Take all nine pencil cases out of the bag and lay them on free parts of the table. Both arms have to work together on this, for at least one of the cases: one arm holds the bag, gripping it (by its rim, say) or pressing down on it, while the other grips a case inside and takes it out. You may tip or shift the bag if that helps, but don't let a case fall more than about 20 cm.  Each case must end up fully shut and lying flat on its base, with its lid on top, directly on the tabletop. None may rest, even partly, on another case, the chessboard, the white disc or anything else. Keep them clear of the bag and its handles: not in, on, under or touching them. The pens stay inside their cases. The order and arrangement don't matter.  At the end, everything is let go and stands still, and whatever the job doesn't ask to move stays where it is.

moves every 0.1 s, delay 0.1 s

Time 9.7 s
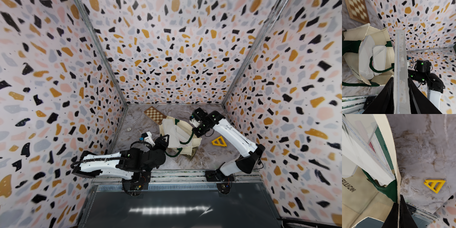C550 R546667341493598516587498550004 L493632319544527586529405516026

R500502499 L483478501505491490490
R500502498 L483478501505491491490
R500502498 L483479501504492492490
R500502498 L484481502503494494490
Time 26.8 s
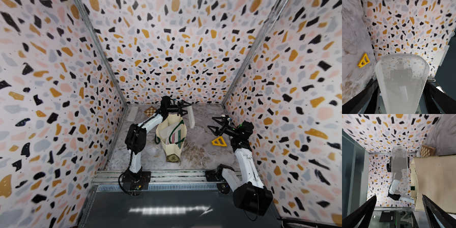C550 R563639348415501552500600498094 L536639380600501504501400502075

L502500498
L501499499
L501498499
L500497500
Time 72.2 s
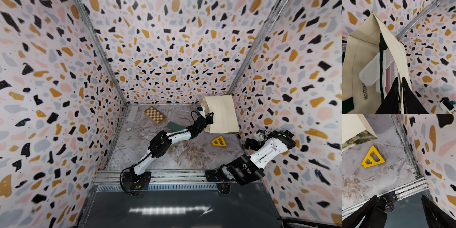C550 R634669314510597522591500459091 L578652377569494572541422453005

L529503524500507492495
L532484518503507487495
L505486493503506488495
L489500477500505494495
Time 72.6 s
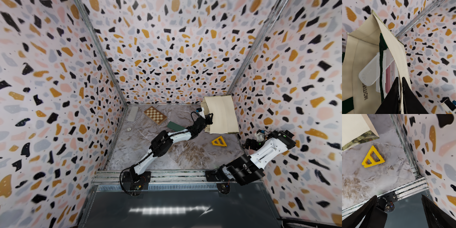C550 R634669314510597522591500459091 L580654380570491571538421452005

L495501479500506496495
L503489485501505493495
L504480486502505492495
L504480486502506491495
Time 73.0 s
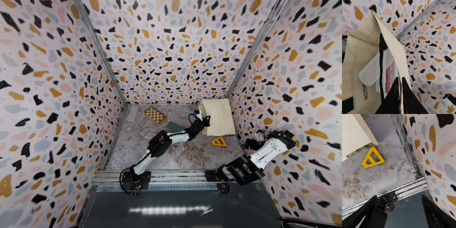C550 R634669314510597522591500459091 L577660378570495571541421455005

L504480487502505491495
L503480488502505492495
L503481489503504493495
L502484492502504494495
L500489496502502496495
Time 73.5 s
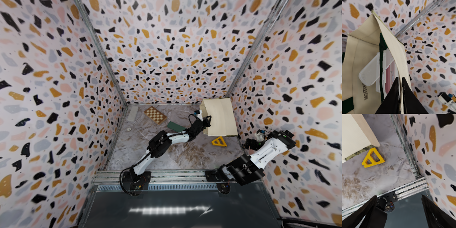C550 R634669314510597522591500459091 L578657376572492569536419453005

L499495500502501497495
L499499501
L498500503
L498499503
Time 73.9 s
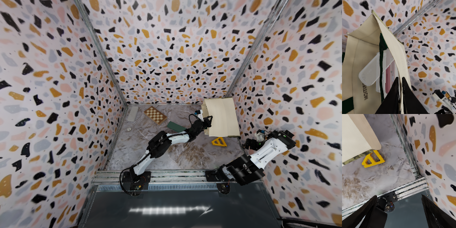C550 R634669314510597522591500459091 L578655374574490567533419452005

L498498503
L499498503
L498498503
L498498503
L499497503
L499498503
L499497502
L499497501
L500497501
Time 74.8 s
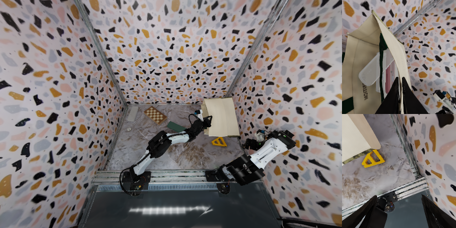C550 R634669314510597522591500459091 L578655374573490567533419452005

L500497500
L500497500
L500497500
L497501493507500497495
L494506487513501497495
L492511482518502496495
L492512478521503496495
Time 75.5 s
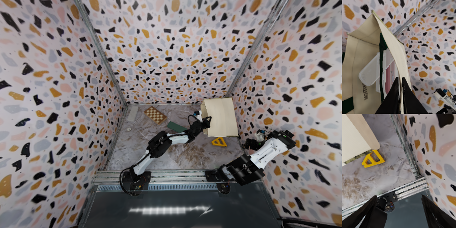C550 R634669314510597522591500459091 L576657373573486567533422447005

L480507474518504494495
L468503470515504494495
L498499488511504494495
L533486508510504493495
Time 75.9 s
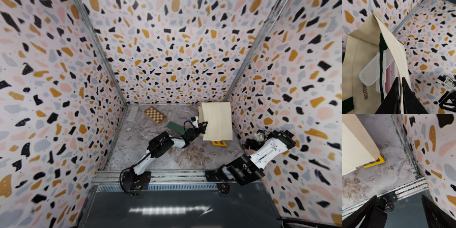C550 R634669314510597522591500459091 L570666367575478563531429437005

L509483499510503493495
L467496479508504496495
L482511485505504500495
L523503508506503500495
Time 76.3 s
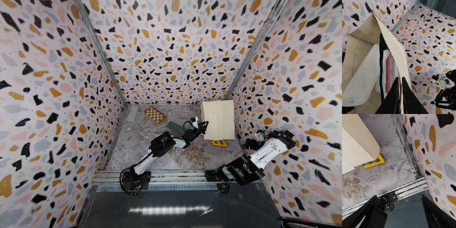C550 R634669314510597522591500459091 L569665366575469558525432431005

L522483509507502495495
L498491496505501497495
L486507488501502502495
L491507491500501504495
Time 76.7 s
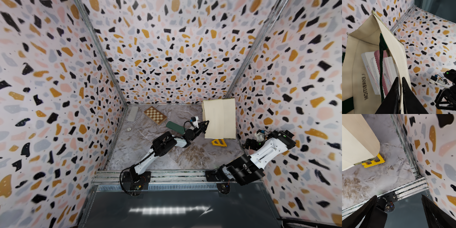C550 R634669314510597522591500459091 L571663367574463556521434428005

L497494496
L498486497
L498486497
L498486496
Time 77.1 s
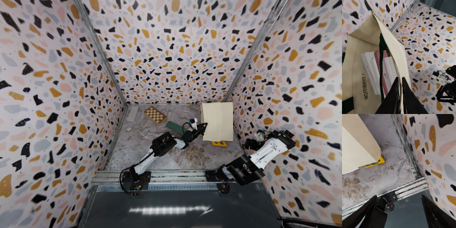C550 R634669314510597522591500459091 L570667366575466556523434429005

L498487497
L499491498
L500497499
L501504500
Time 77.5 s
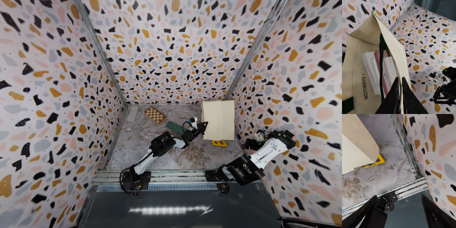C550 R634669314510597522591500459091 L570662366575463555521435427005

L501508501
L501508501
L501507501
L501506501
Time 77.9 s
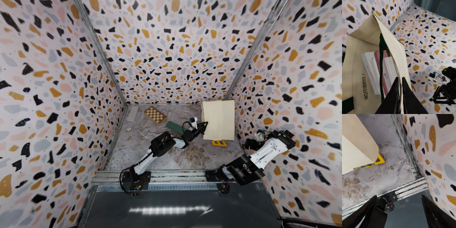C550 R634669314510597522591500459091 L570661365575463555522436427005

L501506501
L501506501
L501505501
L501505501
L501505501
L501505501
L501505501
L501505501
L501505500
L501504500
L501504500
L501503500
L501503500
L501502500
L504490503495496503495
L509479507490493505495
L511466509486490507495
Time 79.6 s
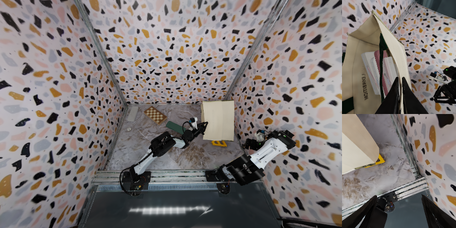C550 R634669314510597522591500459091 L570664366576467556525435429005

L511446511485489505495
L496438506483486501495
L481438502481485499495
L458447497478482496495
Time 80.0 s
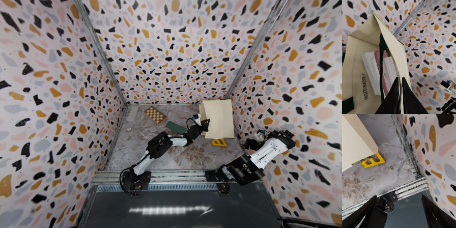C550 R634669314510597522591500459091 L573658370571484568539428442005

L443455494475480494495
L429466491474479492495
L422476491473478491495
L415492486475479489495
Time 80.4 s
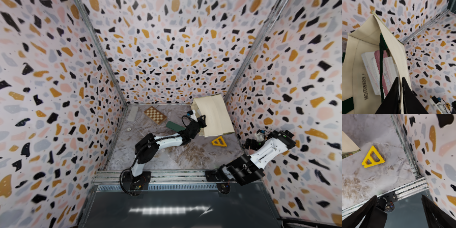C550 R634669314510597522591500459091 L557644368558497582544417466005

L410504482477480486495
L407514477480482484495
L407516476484483482495
L409511474487483479495
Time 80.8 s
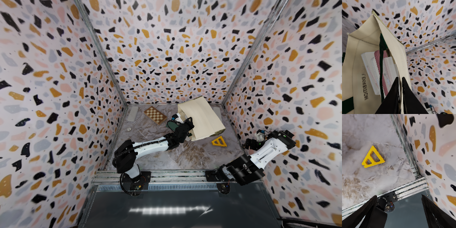C550 R634669314510597522591500459091 L530645361544510589539408491005

L410505471489482477495
L424501472494486479495
L437501473497489482495
L484505499499493486495
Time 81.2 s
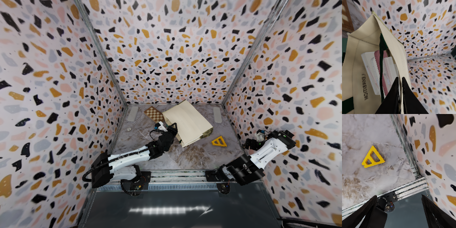C550 R634669314510597522591500459091 L503647351534511593524403503005

L527510525499495489495
L510513510500497490495
L472505481502498488495
L478491487505498485495
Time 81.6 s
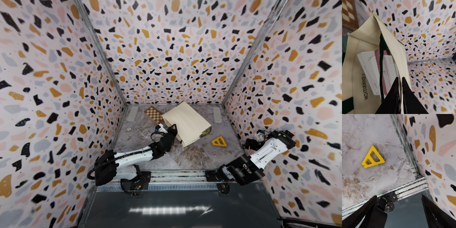C550 R634669314510597522591500459091 L504656353531512594521402506005

L513483515506496483495
L506493508504496485495
L474504481503499487495
L480501487503499487495
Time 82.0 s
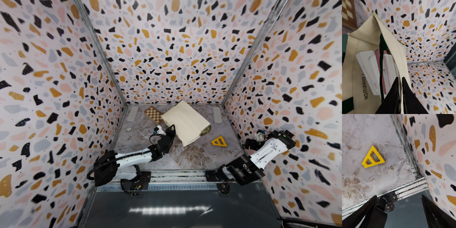C550 R634669314510597522591500459091 L501657352530506595513401502005

L514488515505497484495
L522487517504497485495
L503493500502500489495
L483487487502500490495
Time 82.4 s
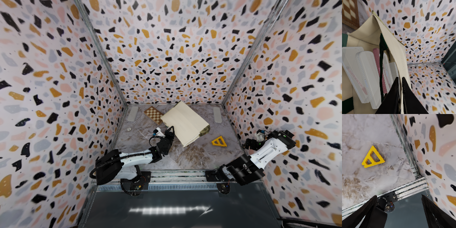C550 R634669314510597522591500459091 L501660353529503596509400500005

L485478490503499489495
L495484496502499491495
L500496499500499495495
L501499499499499496495
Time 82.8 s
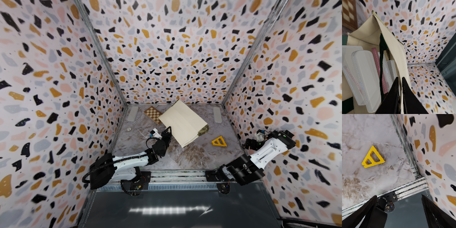C550 R634669314510597522591500459091 L497656350529498596503400497005

L501499499499499496495
L501499499499500496495
L502499499499500497495
L502499500
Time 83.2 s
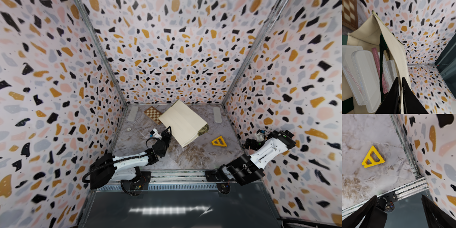C550 R634669314510597522591500459091 L496656350528498596501400498005

hold
hold
hold
L501498501
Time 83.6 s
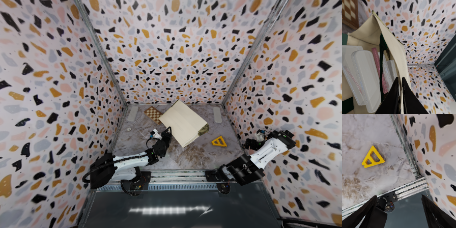C550 R634669314510597522591500459091 L497656350528498596500400498005

L501498500
L500497500
L500497500
L500497500
L500498500
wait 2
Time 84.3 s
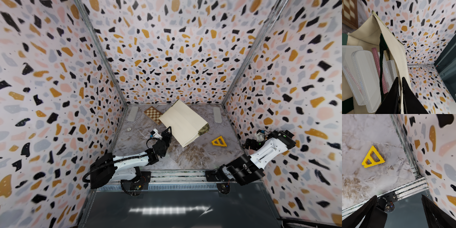C550 R634669314510597522591500459091 L497656350528498596499400498005

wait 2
L489502492501500499495
L478503484502500498495
L501506500503500497495
L530509522503499497495
L513512509503499498495
L478508483504500497495
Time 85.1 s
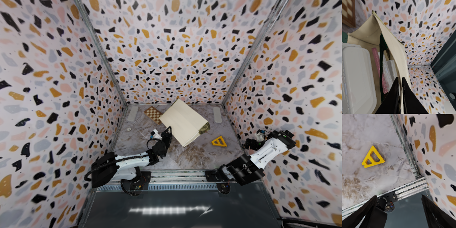C550 R634669314510597522591500459091 L500657351527496596496400497005

L482498489505499494495
L514492515506497492495
L520500516504498496495
L500513500
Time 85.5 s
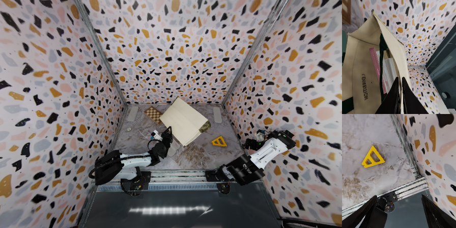C550 R634669314510597522591500459091 L500655351525489596488401492005

L480512488500501505495
L483503490
L493506496
L498515498498501506495
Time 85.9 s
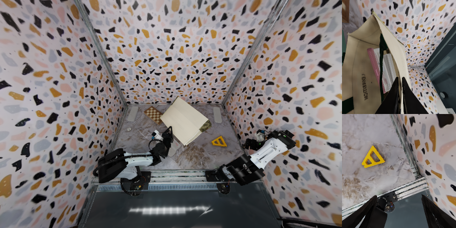C550 R634669314510597522591500459091 L498655350524487596485402490005

L499518498498501508495
L499518498498501508495
L499517498498501507495
L500512499498501505495
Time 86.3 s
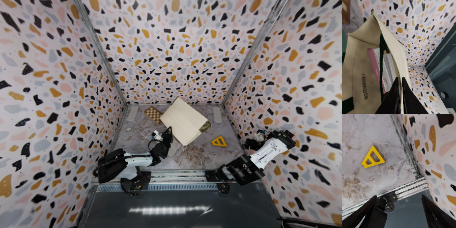C550 R634669314510597522591500459091 L497656350524487596487401490005

L502507500499501504495
L502504500
L502503500
L501503500
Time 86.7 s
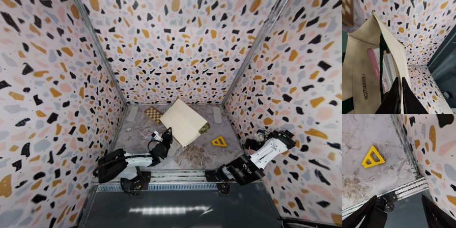C550 R634669314510597522591500459091 L497658349525489596490401491005

L500502500
hold
hold
hold
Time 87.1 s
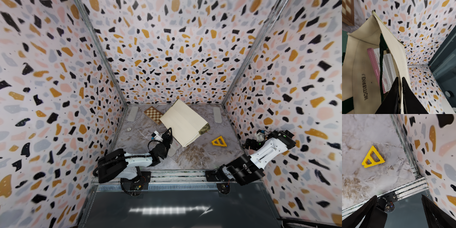C550 R634669314510597522591500459091 L498659349526490596492401492005

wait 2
L504493504498501502495
L508487509496502504495
L513478513495503506495
L516469516495503505495
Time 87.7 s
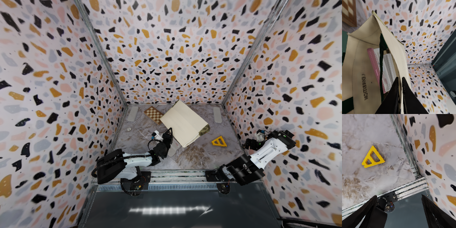C550 R634669314510597522591500459091 L499659351528494596497400494005

L517466516494504506495
L518468516493504507495
L518472516491504510495
L519475516490504511495
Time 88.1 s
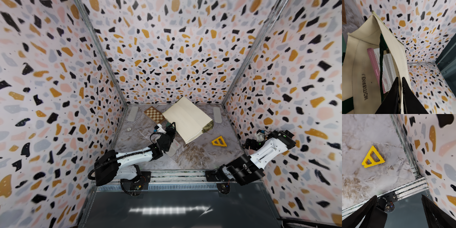C550 R634669314510597522591500459091 L505648356532500595504400499005

L521480517489505513495
L524486519488505515495
L526492520486505517495
L526494519486505519495
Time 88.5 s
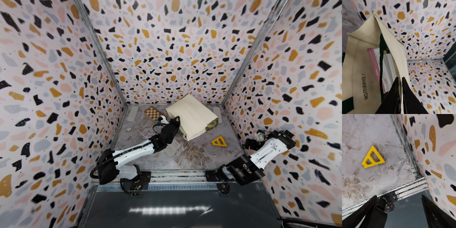C550 R634669314510597522591500459091 L512638361537511592514401506005

L525494518486505519495
L523494516487505519495
L523495515488505520495
L522497515488505521495
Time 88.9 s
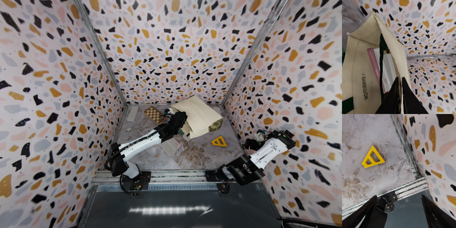C550 R634669314510597522591500459091 L523634366541528587530406517005

L497502510491504518495
L472507505493502514495
L500509503494501512495
L541501503496501510495
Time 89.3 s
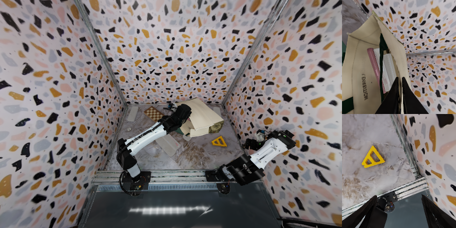C550 R634669314510597522591500459091 L526634370540542581544413523005

L519492501498502506495
L475496498498503505495
L482503497496501508495
L520490503499499507495
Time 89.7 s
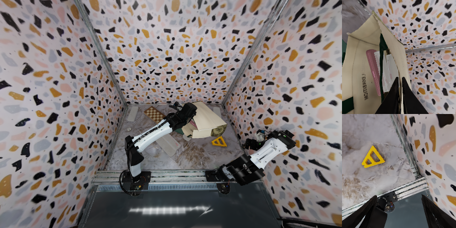C550 R634669314510597522591500459091 L532636370542549576551418525005

L524481503503499502495
L502493499
L476509497498498504495
L471501502500496504495
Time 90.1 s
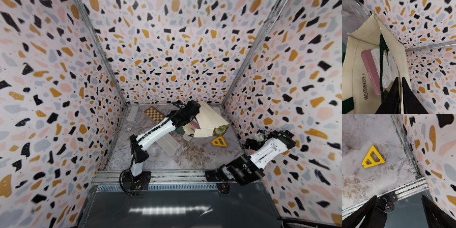C550 R634669314510597522591500459091 L538635370543551575553419524005

L481484504503496500495
L488479501505497498495
L490480499505498498495
L490480500505498499495
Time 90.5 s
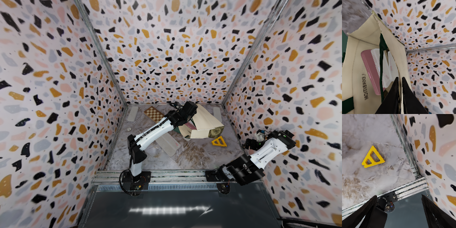C550 R634669314510597522591500459091 L534637371540554574556421527005

L491483500504498499495
L494488502503498499495
L496495503
L499498503
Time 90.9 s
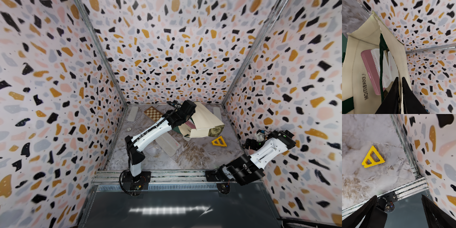C550 R634669314510597522591500459091 L532633370540551576554420525005

L500499503
L500499502
L500499502
L501499502
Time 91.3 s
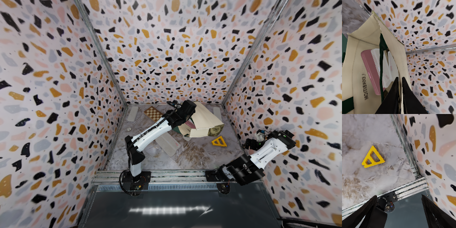C550 R634669314510597522591500459091 L531633370540551576554420525005

hold
hold
hold
L502502500
L501503500
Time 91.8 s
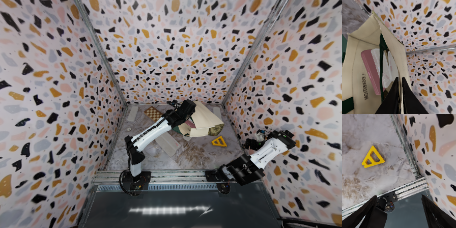C550 R634669314510597522591500459091 L531632370540550577554419525005

L501503500
L501503500
L501503500
L501503500
L501503500
L501503500
L476503501500498502495
L450503502501496502495
L427502502502494503495
L416491500504493502495
R495499528498505504500 L420482499506495500495
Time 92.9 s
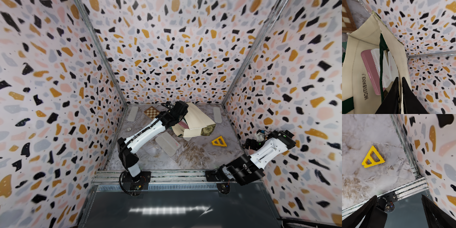C550 R634669314510597522591500459091 L516637373532553578555422530005

R491499556497509508500 L427484498506497499495
R481500576495513510500 L431492498505498500495
R476502576494519509500 L433500499503499502495
R466504569494523506500 L434503499502499503495
